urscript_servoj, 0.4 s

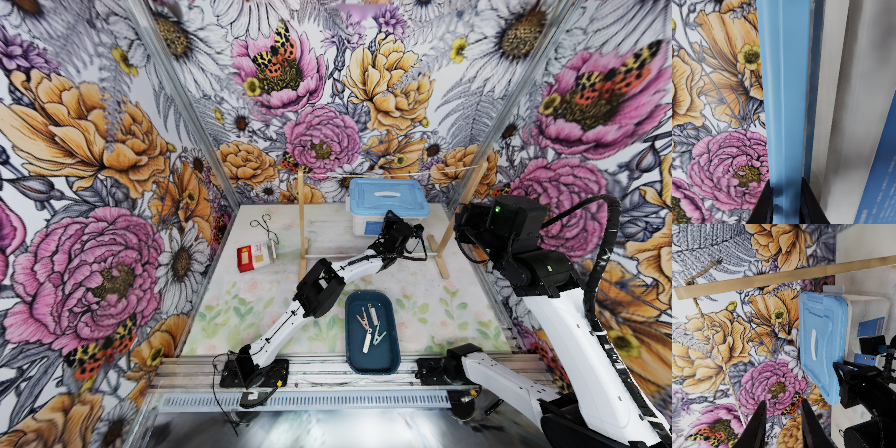R joints 12 61 79 -40 17 100, 322 -285 396, 93 -10 -35, -34 9 -94, 24. L joints -53 148 123 19 -48 85, 501 -164 189, 99 -9 -8, -8 1 -100, 19. Camera -67 58 795, 65 -1 -76, -1 -100 0
servoj([0.2098, 1.0569, 1.3754, -0.7000, 0.2976, 1.7400]) # right
rq_move(190) # right
servoj([-0.9337, 2.5785, 2.1396, 0.3243, -0.8456, 1.4864]) # left
rq_move(204) # left

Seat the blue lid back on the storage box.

servoj([-0.9476, 2.5381, 2.0976, 0.3224, -0.8594, 1.4686]) # left
rq_move(202) # left
